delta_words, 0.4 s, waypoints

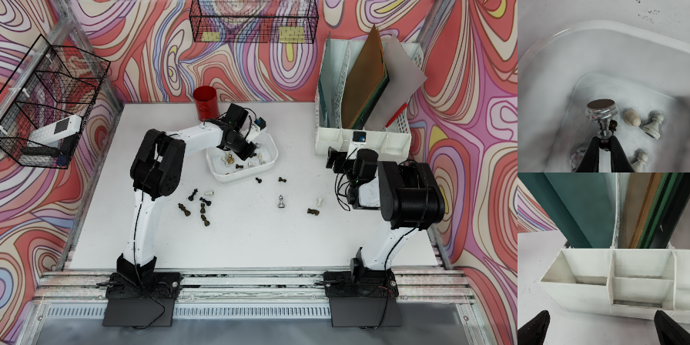R 277 782 610, -6 32 94, 99 11 3, 90. L -39 843 656, 39 86 33, 64 1 -77, 12. Camera 879, -1 83 56, 100 1 0

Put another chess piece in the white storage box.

R right 0 L right 3 down 1 near 1 tipright 1 close 12
